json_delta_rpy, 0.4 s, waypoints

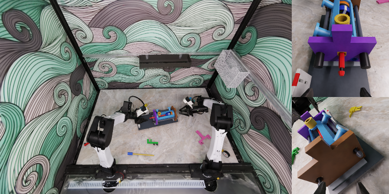R 408 -209 79, 6 93 -36, 85 -24 -47, 39. L 361 80 85, 20 -83 -53, -97 -23 0, 61. Camera -114 61 905, 64 1 -77, -1 -100 -2

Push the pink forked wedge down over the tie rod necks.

{"right": {"position": {"x": -57.3, "y": -44.2, "z": 17.2}, "rotation": {"roll": -25.9, "pitch": 8.8, "yaw": -6.3}, "grip": 0.44}, "left": {"position": {"x": 58.4, "y": -32.6, "z": 149.7}, "rotation": {"roll": -17.3, "pitch": -5.2, "yaw": -10.4}, "grip": 0.44}}
